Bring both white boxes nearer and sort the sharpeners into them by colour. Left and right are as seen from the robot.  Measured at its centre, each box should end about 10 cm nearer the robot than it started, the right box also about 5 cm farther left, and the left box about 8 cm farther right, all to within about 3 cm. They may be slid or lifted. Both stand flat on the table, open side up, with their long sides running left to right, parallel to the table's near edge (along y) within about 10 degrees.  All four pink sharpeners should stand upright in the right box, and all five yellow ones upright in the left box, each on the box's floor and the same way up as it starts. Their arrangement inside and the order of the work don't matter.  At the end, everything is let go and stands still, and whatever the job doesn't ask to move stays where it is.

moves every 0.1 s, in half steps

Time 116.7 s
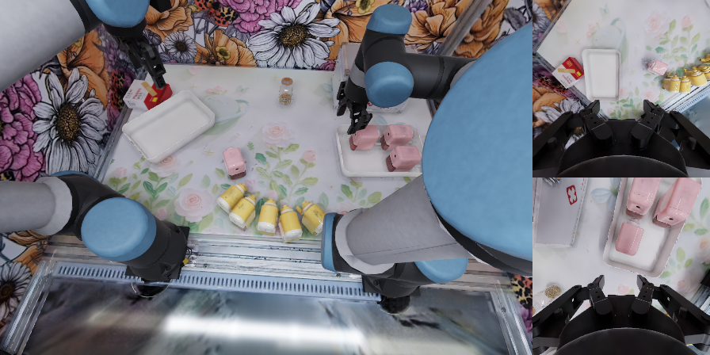C562 R557643372500600500535500406065 L434599367497600499571501429085

R328506507500398500500
R299508491500386500500
R279512468500378500500
R273516445500374500500
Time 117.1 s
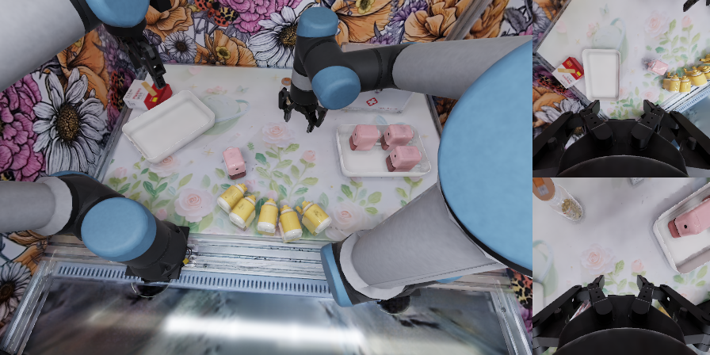C562 R520644369500600500589500454065 L434599367497600499571501429085

R278518422500378500500
R297520407500388498500
R328520405500404498500
R371518415500426498500
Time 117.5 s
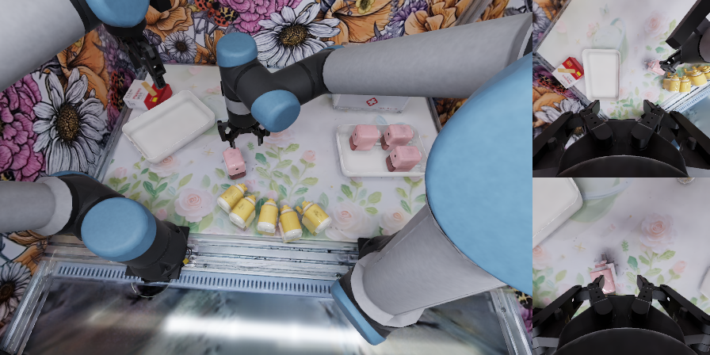C562 R487646355500600500599500515065 L434599367497600499571501429085

R422512444498454500500
R466508474498480500500
R494504494
hold
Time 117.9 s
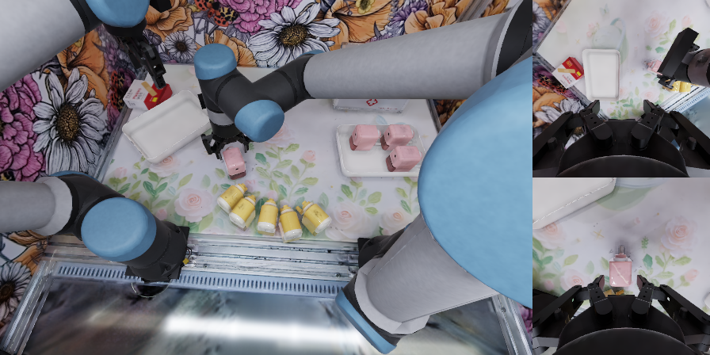C562 R478648348500600500594500535065 L434599367497600499571501429085

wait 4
R500510500
R500518500
R500522500
R500522498
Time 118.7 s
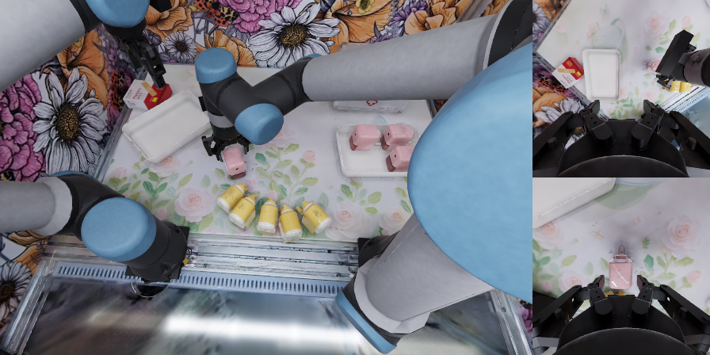C562 R477650348500600500594500535065 L434599367497600499571501429085

R502520498
R502518498
R502516498
R500514498500502500500
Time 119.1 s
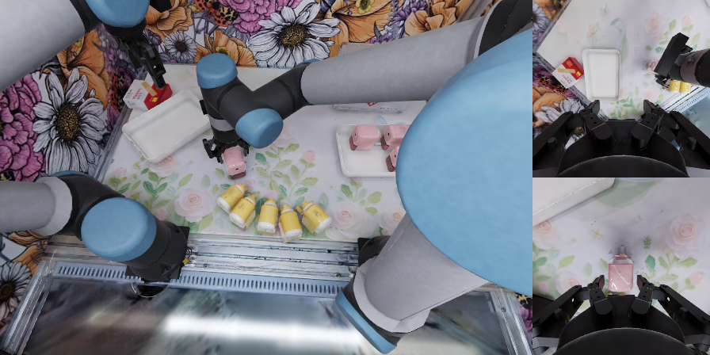C562 R477653348500600500594500535065 L434599367497600499571501429085

R502514498
R502514498
R502512498
R500512500
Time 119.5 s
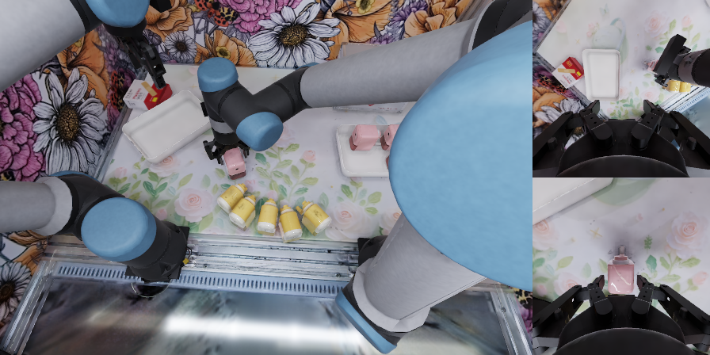C562 R477655348500600500594500534065 L434599367497600499571501429085

R502510498
R502510498
R502508498
R500508500
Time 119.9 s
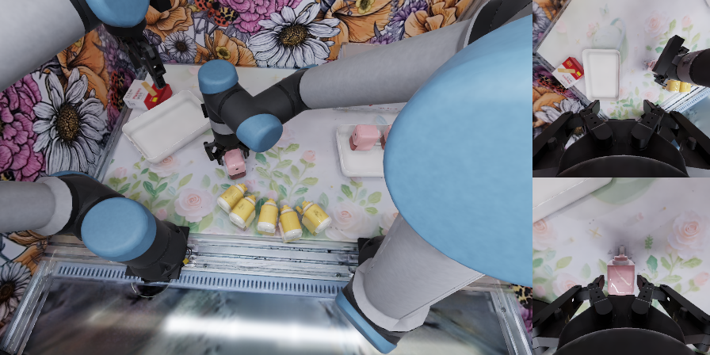C562 R477656348500600500594500534065 L434599367497600499571501429085

R502508498
R502508498
R502508498
R500508500
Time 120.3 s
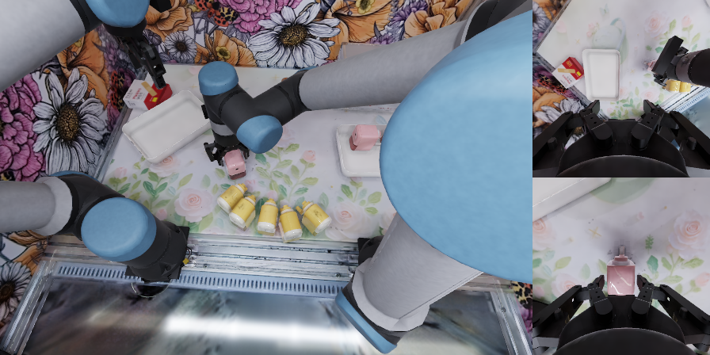C562 R477657348500600500594500534065 L434599367497600499571501429085

R502510498
R502510498
R502508498
R500506500
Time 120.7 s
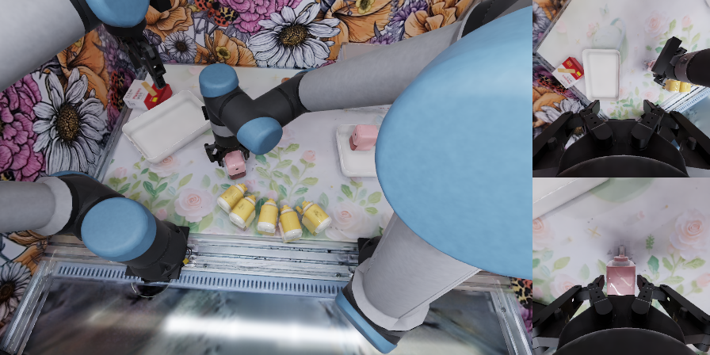C562 R477658348500600500594500534065 L434599367497600499571501429085

R500506498
R502504498
hold
hold
hold
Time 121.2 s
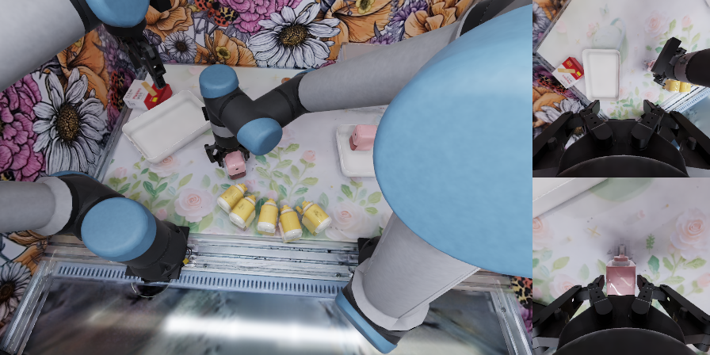C562 R477658347500600500594500534065 L434599367497600499571501429085

R500498500500502500460
R500496500500502500460
R500494500500502500460
R500490500500500500460
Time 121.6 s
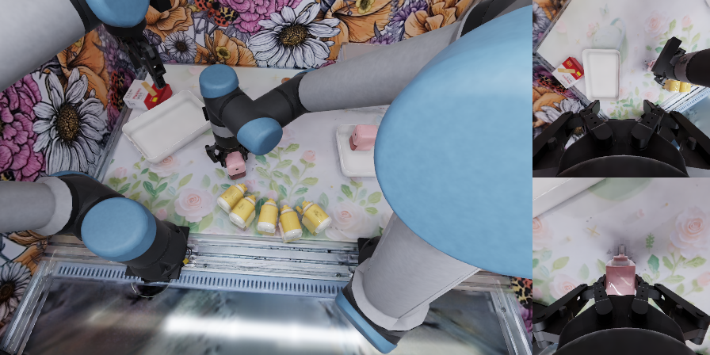C562 R478658347500600499594500533051 L434599367497600499571501429085

R498476502500500500460
R498464502502500500460
R536440505502516500490
R577426506502532500490
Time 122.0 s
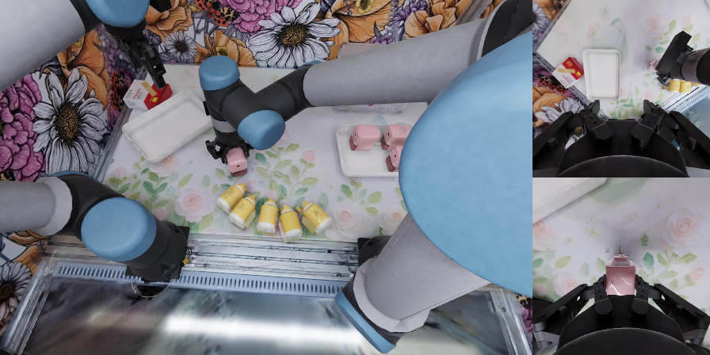C562 R479653347501600499595500531051 L434599367497600499571501429085

R565442507500528502490
R526474504500512502490
R498496502
hold
